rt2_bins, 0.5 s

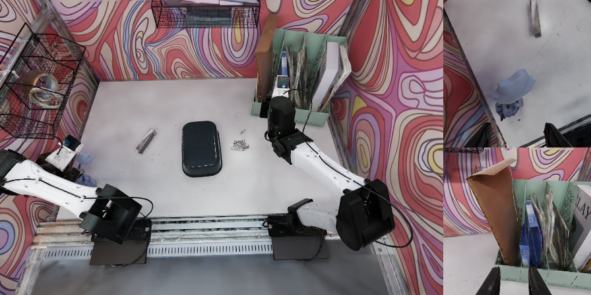R 376 -237 275, 97 -14 -18, -15 -99 1, 28. L 142 402 230, 58 -7 -81, -49 -83 -28, 55. Camera -187 -44 882, 51 -1 -86, -3 -100 -1

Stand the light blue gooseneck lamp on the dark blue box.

0 128 128 128 128 128 128 177 128 130 118 124 120 132 100
